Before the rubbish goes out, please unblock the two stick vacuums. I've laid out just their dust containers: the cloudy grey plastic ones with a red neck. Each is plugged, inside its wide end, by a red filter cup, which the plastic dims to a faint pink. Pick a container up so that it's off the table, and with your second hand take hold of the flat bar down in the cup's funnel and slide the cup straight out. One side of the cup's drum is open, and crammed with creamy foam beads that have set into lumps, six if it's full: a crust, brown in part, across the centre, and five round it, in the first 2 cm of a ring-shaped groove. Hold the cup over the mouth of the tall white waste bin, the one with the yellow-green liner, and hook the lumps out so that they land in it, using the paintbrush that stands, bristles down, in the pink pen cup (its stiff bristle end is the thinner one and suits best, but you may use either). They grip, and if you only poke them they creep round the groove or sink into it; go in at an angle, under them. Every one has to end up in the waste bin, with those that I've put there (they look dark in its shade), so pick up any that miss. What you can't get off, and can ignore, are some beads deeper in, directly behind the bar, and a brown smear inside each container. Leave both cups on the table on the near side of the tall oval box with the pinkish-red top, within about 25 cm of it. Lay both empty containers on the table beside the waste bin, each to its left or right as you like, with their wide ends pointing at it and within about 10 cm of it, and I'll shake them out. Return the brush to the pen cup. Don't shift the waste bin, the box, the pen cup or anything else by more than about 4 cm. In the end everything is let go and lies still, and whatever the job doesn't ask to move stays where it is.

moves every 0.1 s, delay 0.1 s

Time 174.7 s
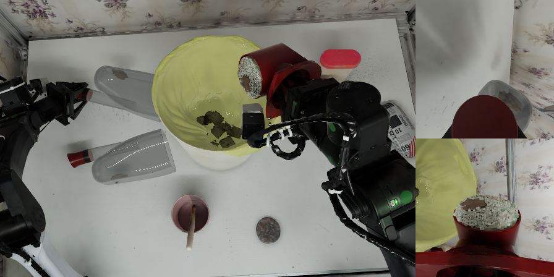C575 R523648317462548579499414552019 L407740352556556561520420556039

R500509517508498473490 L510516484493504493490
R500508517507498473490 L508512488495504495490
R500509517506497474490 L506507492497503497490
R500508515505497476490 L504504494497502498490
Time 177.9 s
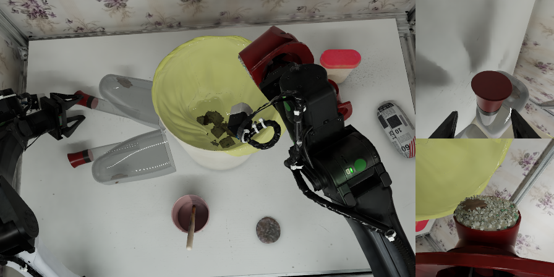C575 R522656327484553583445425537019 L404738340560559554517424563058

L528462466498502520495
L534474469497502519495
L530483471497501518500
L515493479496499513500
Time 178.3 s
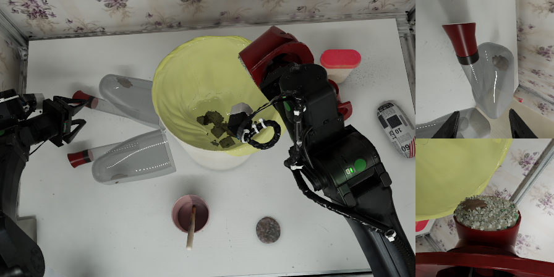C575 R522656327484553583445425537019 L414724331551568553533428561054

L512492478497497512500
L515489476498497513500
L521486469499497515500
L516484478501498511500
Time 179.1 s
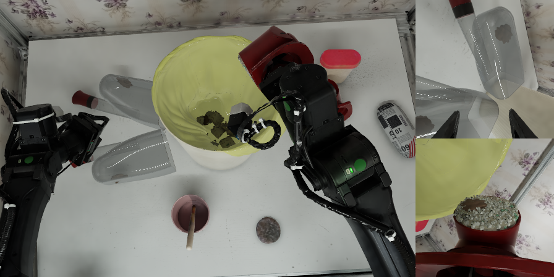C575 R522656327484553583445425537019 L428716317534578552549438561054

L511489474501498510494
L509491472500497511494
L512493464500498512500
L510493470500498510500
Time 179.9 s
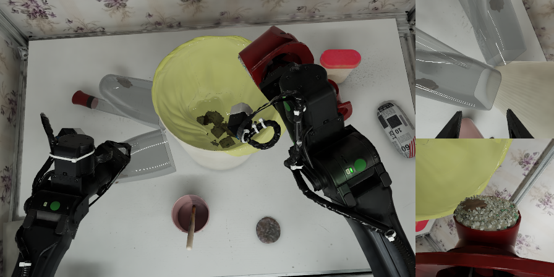C575 R522656327484553583445425537019 L444708298524581553564446555049

L506495470498500510492
L507496468497500512492
L512494463498501513500
L507493473499500510500
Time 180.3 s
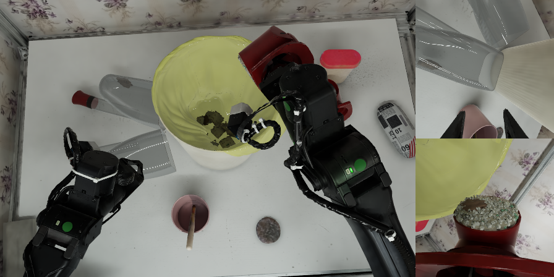C575 R522656327484553583445425537019 L452708287520585549572453552041

L502489476501498510500
L503486475503498511500
L510484470504500512500
L511484467504501512495
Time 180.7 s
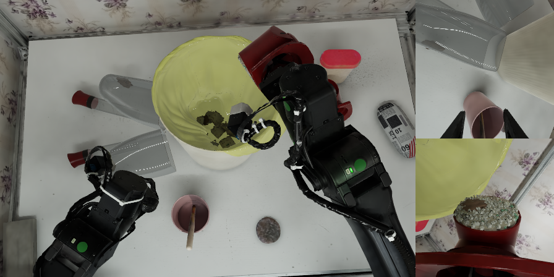C575 R522656327484553583445425537019 L458706278516586548578459547041

L508485468504500513495
L506487468504499513500
L506488467503499513500
L505491468503499514500
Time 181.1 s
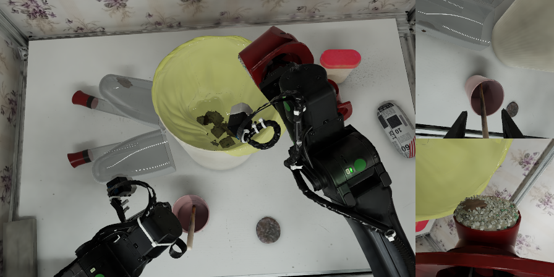C575 R522656327484553583445425537019 L466703267513586549584464540037

L505492468503499515500
L498493480503497512500
L497493481504497512500
L498493480505498512500
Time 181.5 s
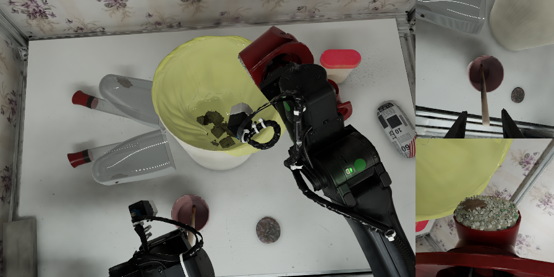C575 R522656327484553583445425537019 L473701256508588548589472535037

L503492476505501513500
L502493480505500511500
L497499491506499510500
L495504498506500508500
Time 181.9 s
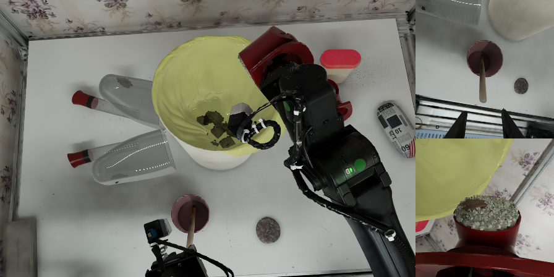C575 R522656327484553583445425537019 L478701247504588548593478531037

L496506502506500507500
L496508503505501507500
L498508503505502507500
L499508504505502506500
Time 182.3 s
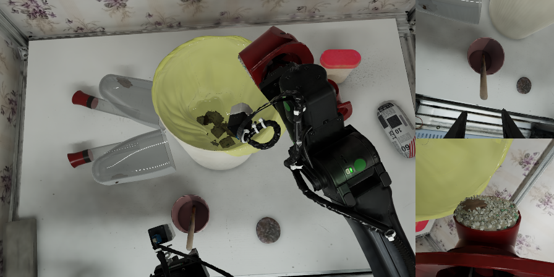C575 R522656327484553583445425537019 L479703246502587549593480530037

L500507504505502506500
L500507503505502506500
L499506503505502506500
L497504504505502506500
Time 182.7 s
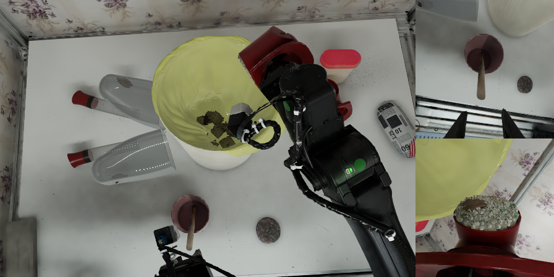C575 R522656327484553583445425537019 L481705245502587549594481529037

L495502505504501506500
L494501506504501506500
L493501506504501506500
L493500505504501506500
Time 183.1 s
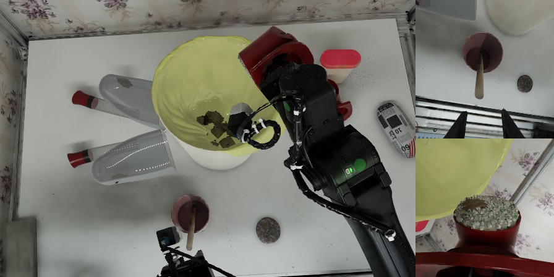C575 R522656327484553583445425537019 L481706245503587549594481528037

L493500505504501506500
L493500505504501506500
L494500504503501505500
L495500502502501504500
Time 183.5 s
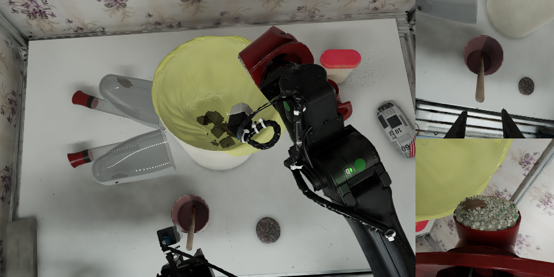C575 R522656327484553583445425537019 L481706246501586552595483527037

L496500501
L498500500
hold
hold
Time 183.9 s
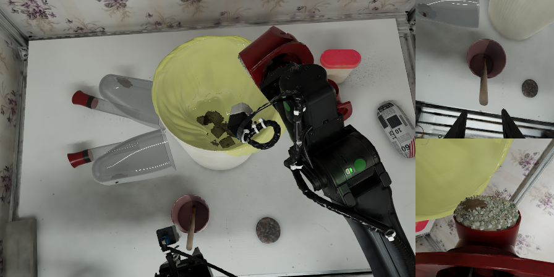C575 R522656327484553583445425537019 L479706246498585553595485527037

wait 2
L504508503500500498500
L507515506500501496500
L507522510500501496500
L508522514500501495500
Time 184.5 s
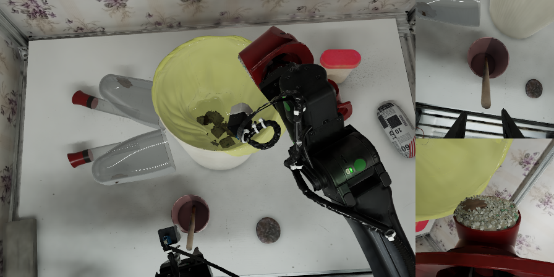C575 R522656327484553583445425537019 L479710246497585553596488525037

L509519517500500494500
L510516516500500493500
L510510511500501493500
L510508509500501494500
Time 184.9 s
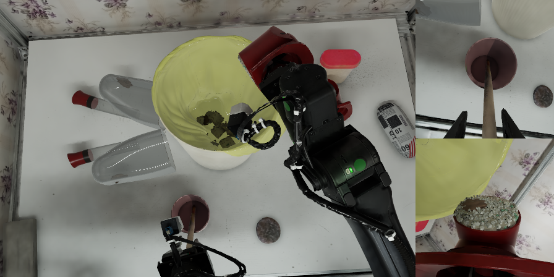C575 R522656327484553583445425537019 L478718251496585553596488525037

L509506508499500494500
L507507508499500494500
L506507507499500495500
L505507506499500496500
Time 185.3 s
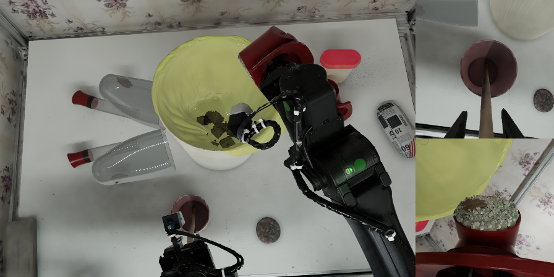C575 R522656327484553583445425537019 L479721253497584554596487525037

L505505505498499496500
L504506505498499496500
L503506504498499497500
L504505502498499497500
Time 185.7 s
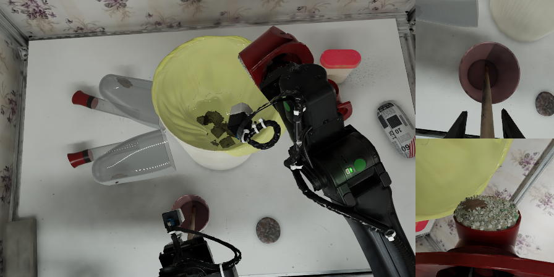C575 R522656327484553583445425537019 L478722255497584554596487525037

L505502501498499496500
L505501501498499496500
L504501500498499497500
L504502500498499497500
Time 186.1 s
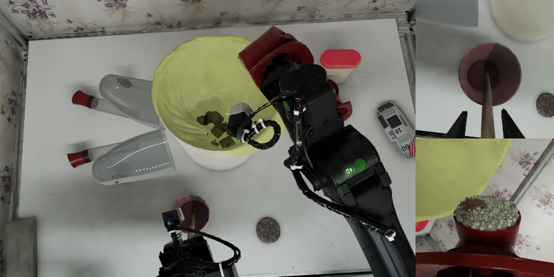C575 R522656327484553583445425537019 L479723255497584554596487525037

L504502500498500497500
L503501499
hold
hold
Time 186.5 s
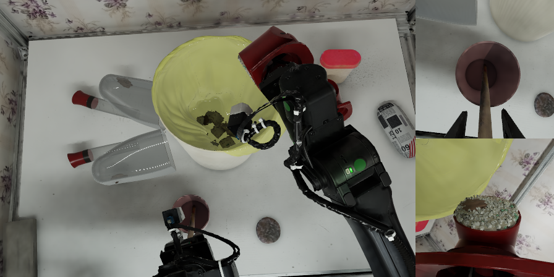C575 R522656327484553583445425537019 L479724256499585553595485526037

hold
hold
L500499500500500500464
L500499500500500500464
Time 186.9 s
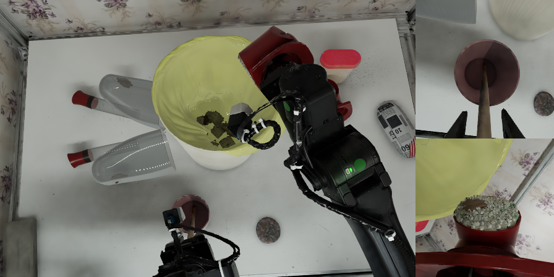C575 R522656327484553583445425537019 L480724255499585552595485526026

L500499500500500500485
L500499500500500500492
L500499500500500500492
L500499500500500500492
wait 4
L494488496501500498492
L489477492502500497492
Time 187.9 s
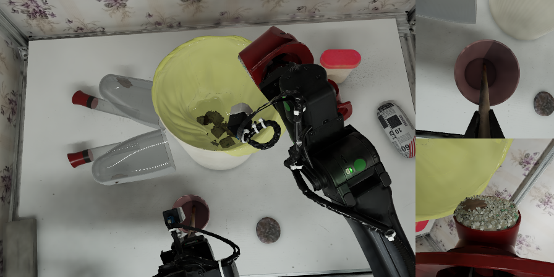C575 R522656327484553583445425537019 L479723255499585552595485526009

L486463488503500494492
L486455486504500491492
L487451485505499490492
L485452486506499490492
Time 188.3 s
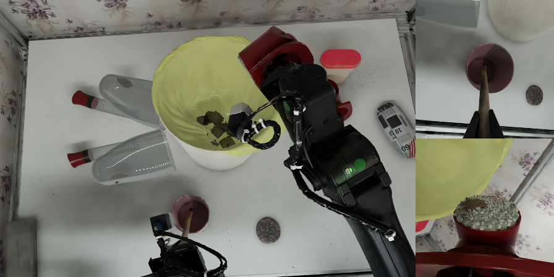C575 R522656327484553583445425537019 L476713251507584553595478524009

L484452487506498491492
L483453489507497491492
L483448491505497492492
L484444493504496494492
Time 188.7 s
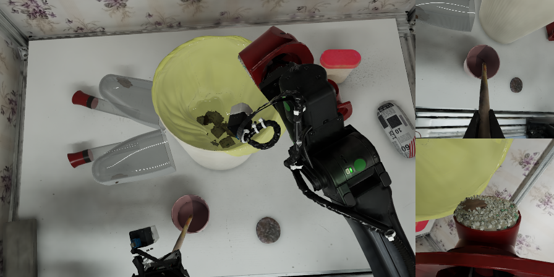C575 R522656327484553583445425537019 L473696245519581556591465520009

L492437502503497490492
L499435510502499486492
L497437520504499485492
L494439525506501485492
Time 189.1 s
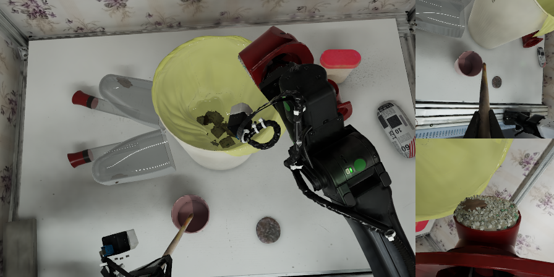C575 R522656327484553583445425537019 L471677246529576558585452521009

L489439523509503485492
L486436521512505484492
L494435521515507482492
L503435523518508481492
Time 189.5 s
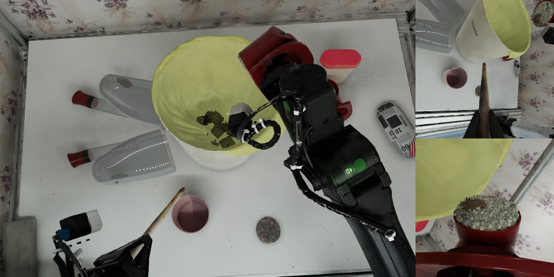C575 R522656327484553583445425537019 L465657254538565565576437519009

L520439530521508480492
L533439536523509479492
L541448539522509481492
L543456540521509483492
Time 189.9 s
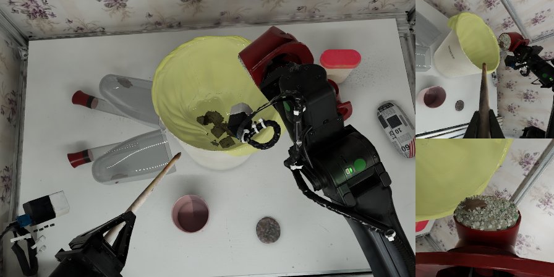C575 R522656327484553583445425537019 L464642263548546575564423505009

L543462540520509485492
L534468528516507488492
L529468529517507487492
L527471533518506487492
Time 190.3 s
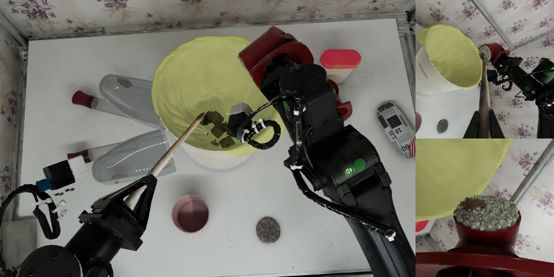C575 R522656327484553583445425537019 L472637275554533577558419493009

L521471533518505487492
L521473537519506487492
L521475539521507486492
L516477531518506488492
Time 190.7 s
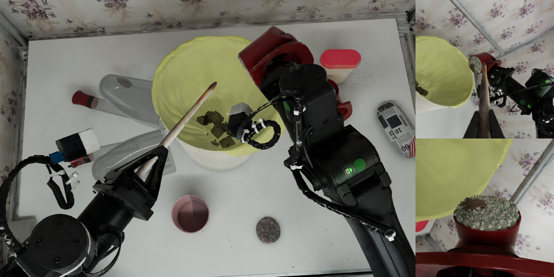C575 R522656327484553583445425537019 L476636286557520580552416484009

L512482529519508487492
L507483528520509485492
L497496523517510482492
L493502512514513480492
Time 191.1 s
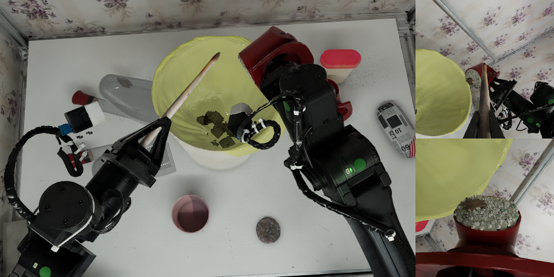C575 R522656327484553583445425537019 L475641298559509580546415476009

L497493500512513482492
L496489488509513481492
L495488480506512480492
L490499479502511481492
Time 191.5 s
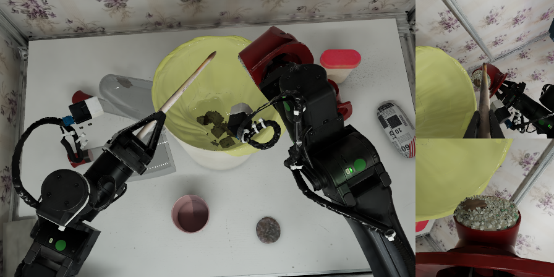C575 R522656327484553583445425537019 L472651302565502576534410473009

L492509480496510481492
L497512481494510482492
L501506484495509484492
L507498493498507487492
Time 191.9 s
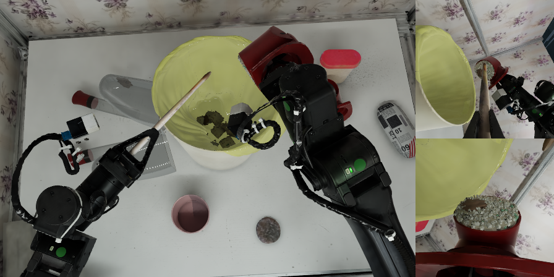C575 R522656327484553583445425537019 L468660298569500572520404481009

L512492501501505489492
L511490503503503491492
L513492505502503494492
L514491505503502495492
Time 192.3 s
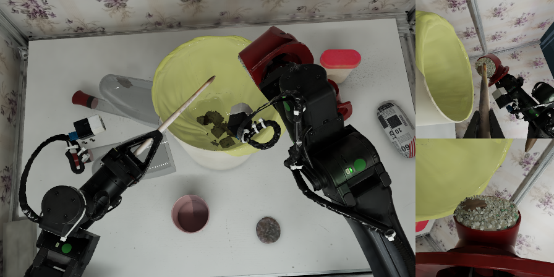C575 R522656327484553583445425537019 L470663298571498571512402485009

L514488505504502495492
L512484506505502495492
L510479506506501495492
L510476506507501495492
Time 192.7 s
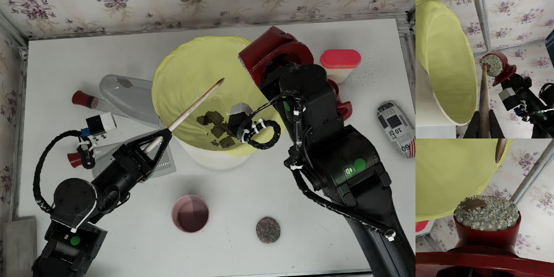C575 R522656327484553583445425537019 L473666300572501569513401489009

L511475505508501495492
L510476505507501495492
L508477503507500495492
L505477501507500495492
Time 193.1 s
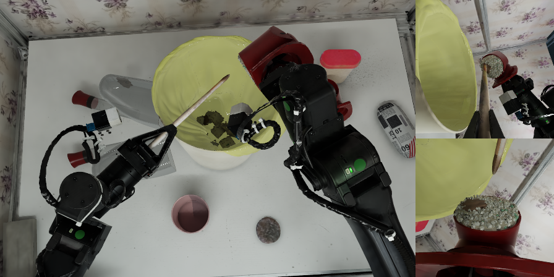C575 R522656327484553583445425537019 L476666302573501569512401489009

L503477500507500495492
L503477500507500495492
L503477500507501495492
L503477500507501495492
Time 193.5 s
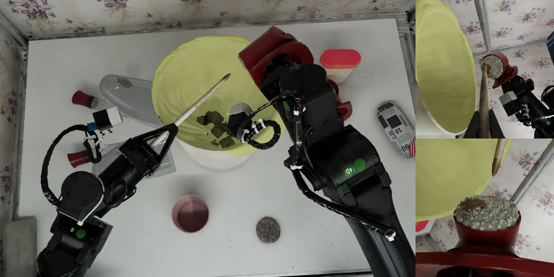C575 R522656327484553583445425537019 L476666302572501569512401489009

L503480500507501495492
L502486499505501497492
L501493499503500498492
L500497500
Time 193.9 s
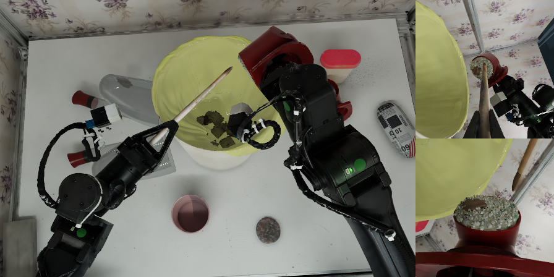C575 R522656327484553583445425537019 L477661302573495568509402483009

hold
hold
L500502501
L500502501
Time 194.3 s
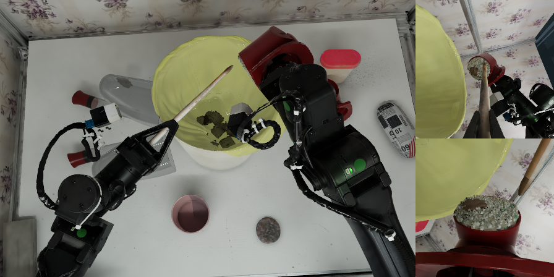C575 R522656327484553583445425537019 L477660302573493569508402482009

L500502501
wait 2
R498499499501499500490 L500501499
R496498499502498500490 L501501499
R492499497501497499490 L500500499
R489497494502496500490 L500499500
R488494493502496500490
R488494493502497500490 L499499501
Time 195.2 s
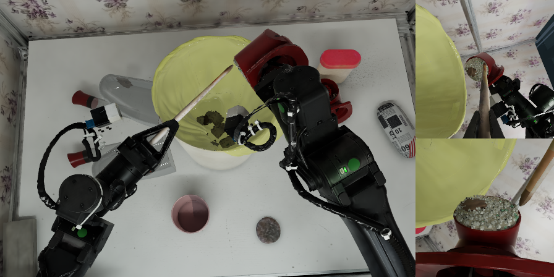C575 R519659327482554582442427536019 L477660302572493569508402481009

R489491492502497501490 L498501501500499500492
R490491492502497501490 L498502502
R491491493502497501490 L498502502
R488492492502496501490 L497502502
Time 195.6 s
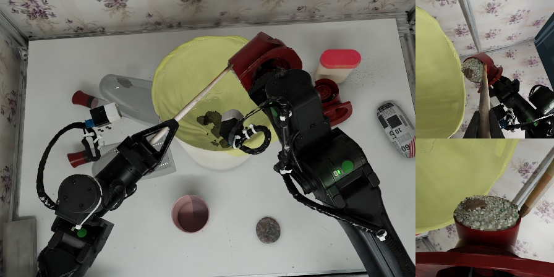C575 R518658326482554583442427535019 L477659302572493569508402481009

R486492490502495502490 L497502502
R483492489502494502490 L498502502500498500492
R481492488501493502490 L499502502
R481492487501493502490 L499502502
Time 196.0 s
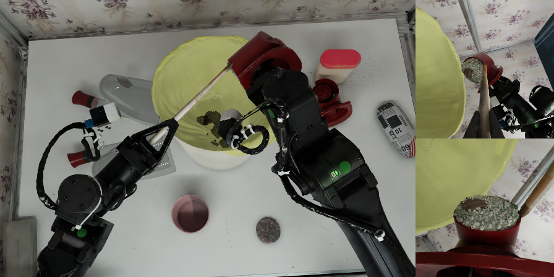C575 R518658326484553583441427535019 L477659303572492569508402481009

R482493487500492502490 L497502502
R482493487500492503490 L498502502
R482493488500492503490 L499502501
R482493488500492503490 L499502501
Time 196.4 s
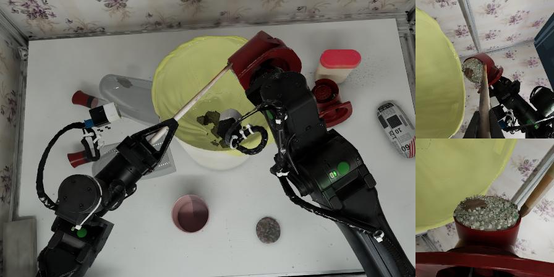C575 R518658326485552584441427535019 L477659303572492569508402481009

R482494487500492503490 L499502501
R483494487499492503490 L499502501
R483495488499492503490 L500503501
R484496488499492503490 L500503501
R484496488499492503490 L500503501
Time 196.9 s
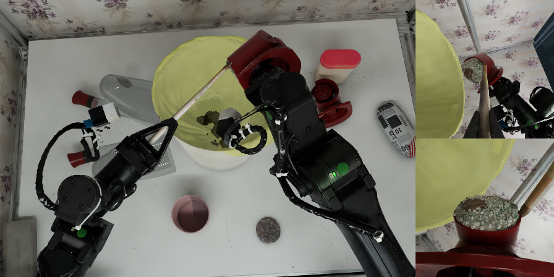C575 R517657326484551584442426534019 L476659303572492569508402481009

R484496488499492503490 L499503501
R485496488499492502490 L500503501
R485496488499492502490 L500504501
R485496488498492502490 L500504501
R485497488498492502490 L500504501
R485496488498492502490 L500504501
R485498488498493502490 L501505501
R485499488498493502490 L501506501
R486500489498493502490 L501506501
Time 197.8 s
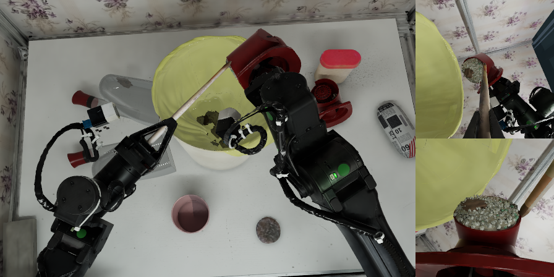C575 R517656326484551585442426533019 L476658303571491570507402480009

R486500489498492502490 L500506502
R486500489498492502490 L500506502
R486500489498492502490 L500506501
R486500489498492502490 L501506501
R486500489498492502490 L501507501
R486500489498492502490 L501507501
R486500489498492502490 L500507502
R491501491498494502490 L501506501498501501492
R496501494497495502490 L502505499
R497501494497495502490 L503505499499502501492
R500501495497496502490 L503507499498502501492
R503500497497496502490 L503507499498502501492
R506500498498497502490 L503508499498503501492
R508500498498498502490 L503509499497503502492
R508500499 L503509498497503502492
R511500500 L505510498497503502492
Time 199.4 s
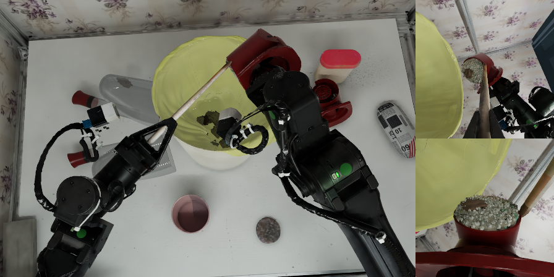C575 R517656326482551584443425533019 L476658302571491569507402480009

R514500501498501501490 L505510498497503502492
R514500501 L504510498497503502492
R514499501 L504510498497503502492
R514499501 L504510499497503502492
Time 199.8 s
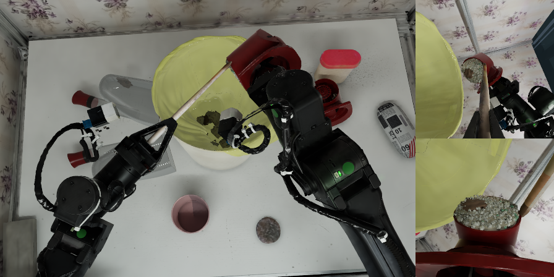C575 R517657326481552583443425533019 L476658302571491569507402480009

R513498501 L504509498497503502492
R513497501 L503509499497502502492
R512496501 L502508499497502501492
R511495502 L501507500
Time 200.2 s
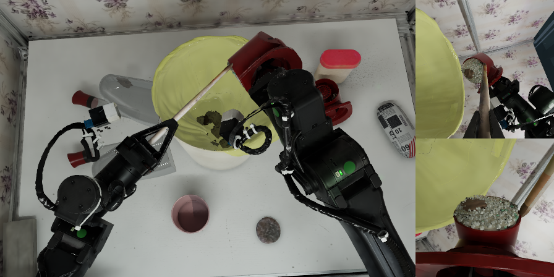C575 R518658326481554582442426535019 L477659302572492569508402481009

R510493502503503500490 L501505500
R509491503503503500490 L501504499
R508492503504503500490 L500502499
R508495505503504499490 L500497499
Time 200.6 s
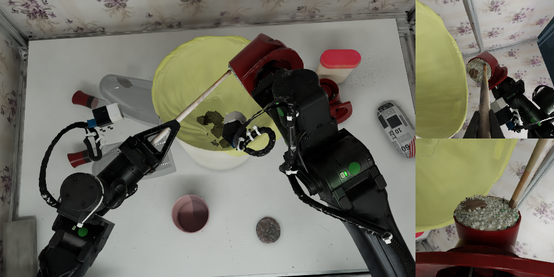C575 R518657325478554581442426534019 L477662303573496568509402484009

R508500506502505498490 L499491498503500499492
R507505507500504498490 L499489498504499498492
R505506506500504498490 L499489498504499498492
R504506505499503498490 L499489498504499498492
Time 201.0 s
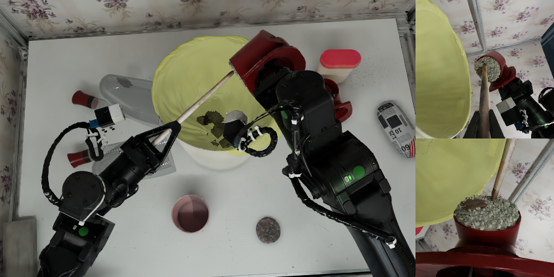C575 R519655325478551583443424532019 L478663303573497568509402485009

R503507504 L498490499503499498492
R501507503 L498491499503499499492
R500507503 L498493499
R500507503 L499494499
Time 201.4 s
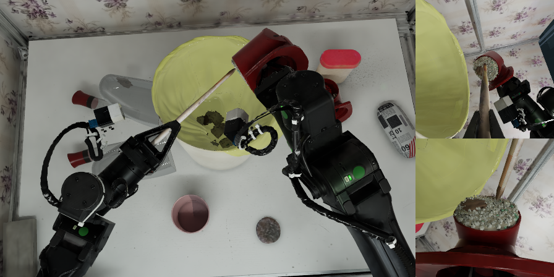C575 R520654325481551584443425533019 L478662303573495568509402484009

R499507502 L499495499
R500505501 L499497500
hold
hold
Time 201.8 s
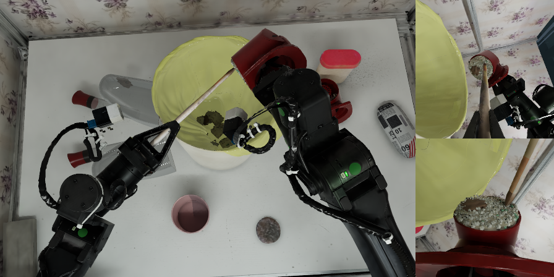C575 R519656326481552583443425534019 L477661302573494568508402483009

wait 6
R497500499 L499499501
R494500497500498501490 L498499502500498500492
R491500496 L498498502
R489500496500497501490 L499498502
R491499496 L499498501
R492499497
